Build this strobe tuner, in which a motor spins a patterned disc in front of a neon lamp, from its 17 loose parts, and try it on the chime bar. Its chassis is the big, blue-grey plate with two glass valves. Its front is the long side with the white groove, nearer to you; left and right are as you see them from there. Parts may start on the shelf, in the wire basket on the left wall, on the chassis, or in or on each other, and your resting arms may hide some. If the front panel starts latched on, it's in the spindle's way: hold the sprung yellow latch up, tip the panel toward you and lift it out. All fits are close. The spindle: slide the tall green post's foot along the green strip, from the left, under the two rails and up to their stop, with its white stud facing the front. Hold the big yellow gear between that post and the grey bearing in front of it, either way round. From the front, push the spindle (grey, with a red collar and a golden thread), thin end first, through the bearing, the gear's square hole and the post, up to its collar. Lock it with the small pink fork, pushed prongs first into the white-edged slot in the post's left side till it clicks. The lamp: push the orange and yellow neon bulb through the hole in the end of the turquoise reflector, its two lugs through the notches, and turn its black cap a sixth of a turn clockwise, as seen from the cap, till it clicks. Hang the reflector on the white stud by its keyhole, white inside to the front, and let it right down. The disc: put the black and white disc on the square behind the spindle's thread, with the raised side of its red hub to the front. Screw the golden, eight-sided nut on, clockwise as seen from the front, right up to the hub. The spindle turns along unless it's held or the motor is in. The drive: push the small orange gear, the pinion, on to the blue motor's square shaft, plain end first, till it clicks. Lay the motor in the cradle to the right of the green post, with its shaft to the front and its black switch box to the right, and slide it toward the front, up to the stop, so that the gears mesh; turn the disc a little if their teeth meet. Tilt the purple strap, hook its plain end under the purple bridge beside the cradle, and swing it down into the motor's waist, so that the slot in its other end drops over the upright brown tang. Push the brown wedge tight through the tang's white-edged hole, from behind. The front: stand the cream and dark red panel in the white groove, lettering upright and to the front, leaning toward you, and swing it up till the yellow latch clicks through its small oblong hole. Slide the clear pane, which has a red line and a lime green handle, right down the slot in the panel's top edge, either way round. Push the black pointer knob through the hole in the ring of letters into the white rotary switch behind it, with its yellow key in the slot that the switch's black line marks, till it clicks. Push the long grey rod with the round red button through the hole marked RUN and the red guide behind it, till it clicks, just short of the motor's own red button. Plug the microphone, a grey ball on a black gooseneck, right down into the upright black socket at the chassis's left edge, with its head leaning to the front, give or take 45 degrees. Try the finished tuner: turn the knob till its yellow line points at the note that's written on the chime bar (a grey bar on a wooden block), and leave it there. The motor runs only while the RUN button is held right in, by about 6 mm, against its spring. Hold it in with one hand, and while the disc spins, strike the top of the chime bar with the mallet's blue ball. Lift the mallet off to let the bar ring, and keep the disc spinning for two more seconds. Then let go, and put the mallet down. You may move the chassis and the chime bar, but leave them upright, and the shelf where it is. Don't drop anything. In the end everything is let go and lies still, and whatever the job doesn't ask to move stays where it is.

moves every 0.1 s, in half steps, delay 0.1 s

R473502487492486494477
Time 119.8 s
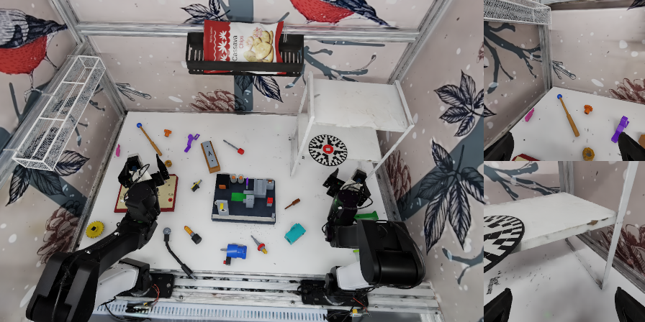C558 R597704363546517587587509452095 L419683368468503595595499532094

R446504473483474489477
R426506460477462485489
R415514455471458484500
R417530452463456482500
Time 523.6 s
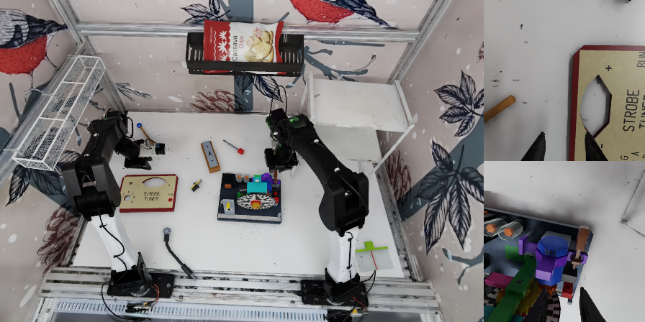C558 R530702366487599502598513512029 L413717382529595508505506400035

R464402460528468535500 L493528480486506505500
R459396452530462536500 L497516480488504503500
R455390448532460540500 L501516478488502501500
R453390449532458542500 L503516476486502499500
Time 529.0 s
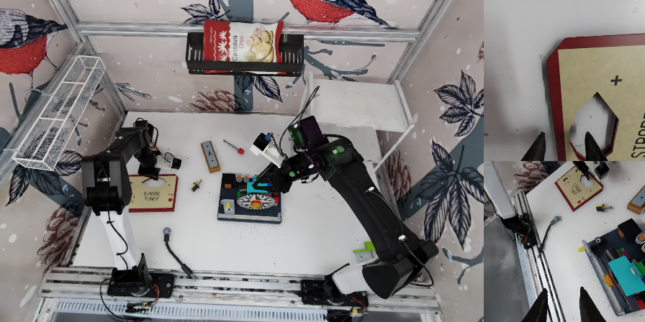C558 R511661332425567501539543581029 L416731380503600499499499400035

L482522503500494506500
L484520503500494506500
L484516503500496506500
L484514503498496506491
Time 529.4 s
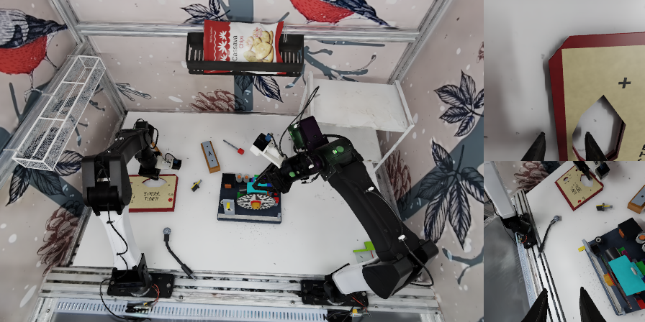C558 R511661332425567501539543581029 L416733380502600500499500400035

L484512501498496506491
L484512501498496506495
L484512501498496506500
L486512501498496504500
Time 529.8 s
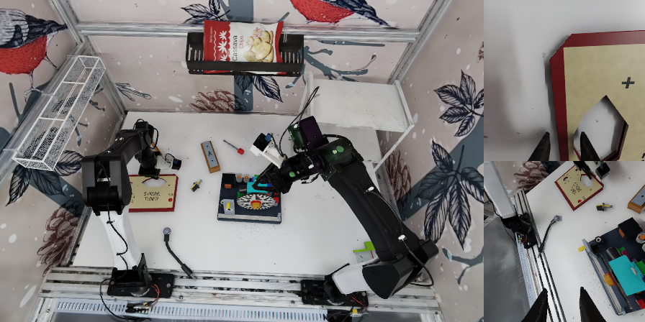C558 R511661332426567501539543581029 L416733380502600501499501400026

L490510499
L496506500
hold
L502500500500500500474
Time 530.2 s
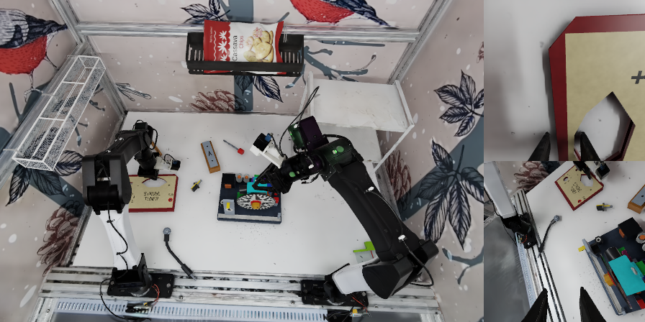C558 R511661332426567501539543581029 L414734380500600500501500400026

L502500500500500500474
L502500500500500500488
L502500500500500500488
L502500500500500500488
L502494500504500500490
L502488500508500500490
L500476500516500499490
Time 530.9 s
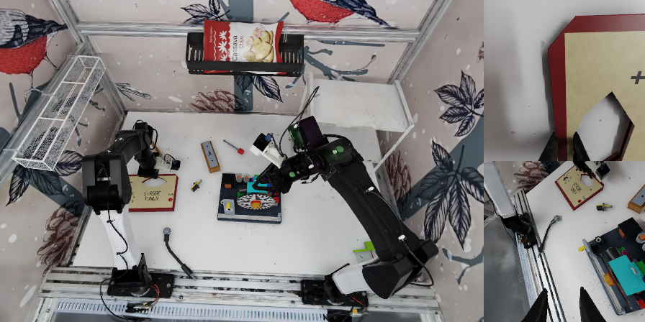C558 R511661332426567501539543581029 L414734380500600500501500400014

L500466498522500501490
L498450500532500500490
L498434508542500500490
L499420510552500501490
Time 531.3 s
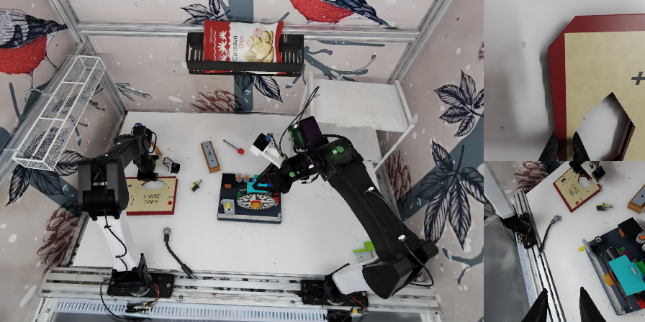C558 R511661332426567501539543581029 L414732376499600507501507400014

L499410512558500501490
L499404510562502501490
L499400510566502498490
L498398508568502498490
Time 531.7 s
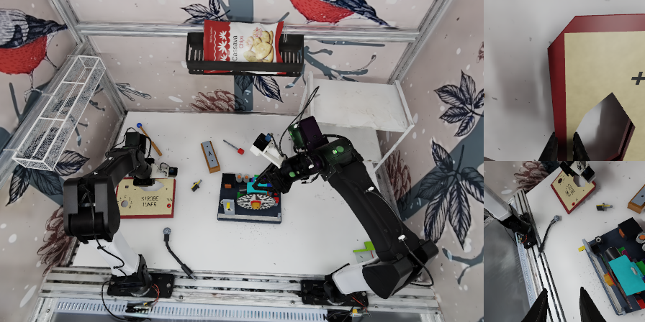C558 R511661332426567501539543581029 L414724371498596529502529404014

L500398508570502500490
L502398506572504500490
L502398504574504500490
L502398500576504502490
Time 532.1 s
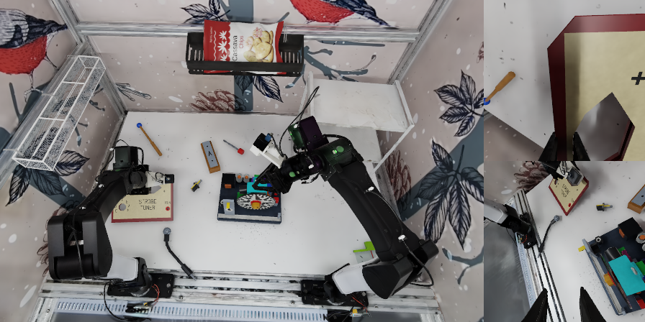C558 R511661332426567501539543581030 L414716366498587550502550413014

L502400496576504502490
L502406492572504502490
L501412490570506502490
L502428504554506501490
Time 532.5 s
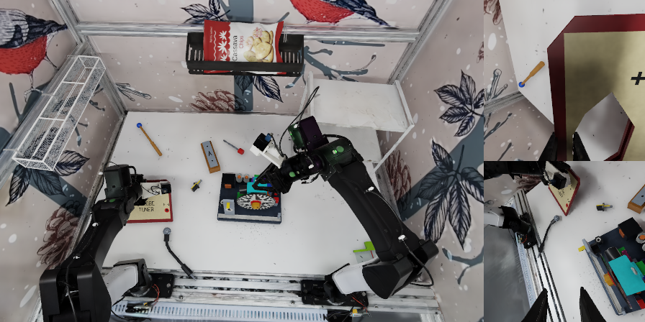C558 R511661332426567501539543581030 L414707358497567574502574433014

L503440518540506502490
L506450528526506501490
L505454526524506501490
L505454526524506501490
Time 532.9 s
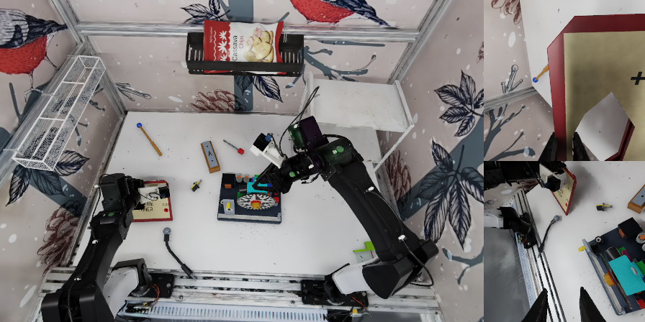C558 R511661332426567501539543581030 L414705357497562579502579438014

L505454526524506501490
L503456524522504501490
L501460520518502503490
L499466516514500503490
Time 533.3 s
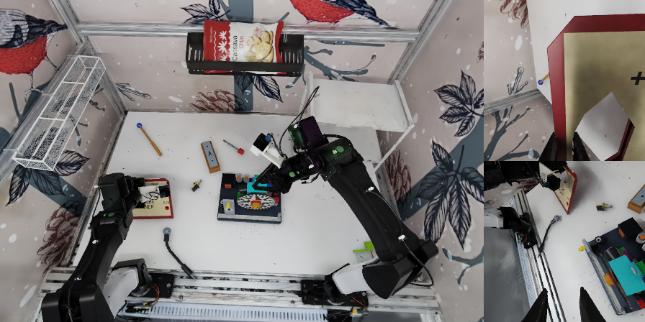C558 R511661332426567501539543581030 L415703359499558582502582442014

L497474510510500503490
L498480506508500502490
L498484504506500502490
L498488502
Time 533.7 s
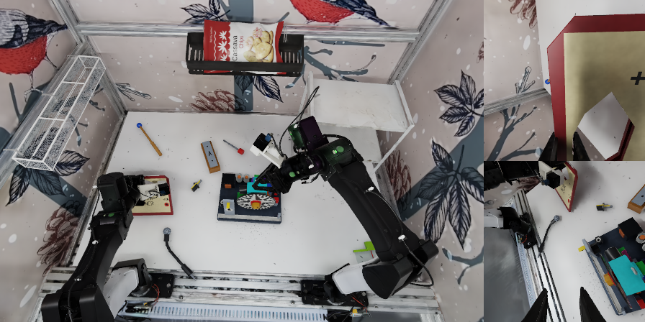C558 R511661332426567501539543581030 L414700360499554584501584446014

L498494502
hold
hold
R484496497510500499500 L516474493508504500490
R470494494520500497500 L533450484514510501490
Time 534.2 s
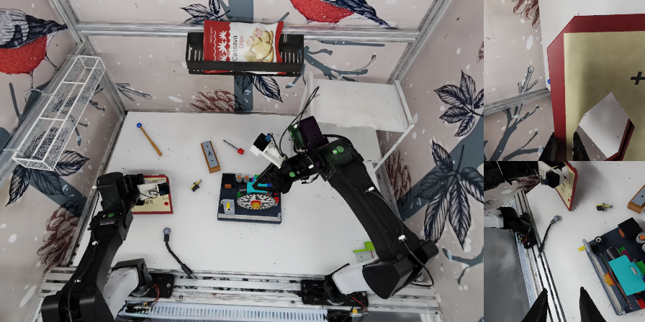C558 R511661332426567501540542582030 L414700360499553585501585447014

R456490492526502499500 L551432475520514501490
R464488502522504501500 L541456480512512499490
R465488512524508501500 L541468476510510497490
R459488514526508501500 L545472474510510497490
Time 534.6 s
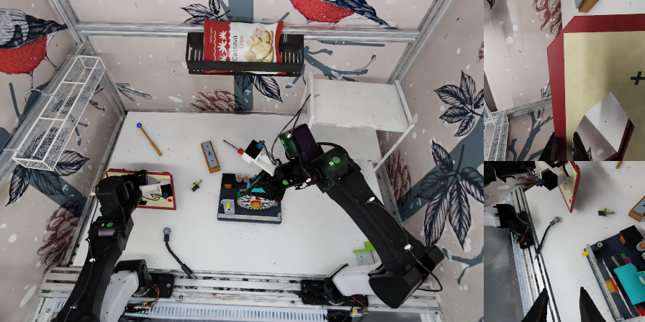C558 R506661329427568507539532586030 L421689358505541591496591459014

R450486507530506500500 L558462467516514497490
R446480507534506500500 L562462465520514497490
R445476511538508502500 L560472465518512495490
R447476515536510502500 L550490469514508495490
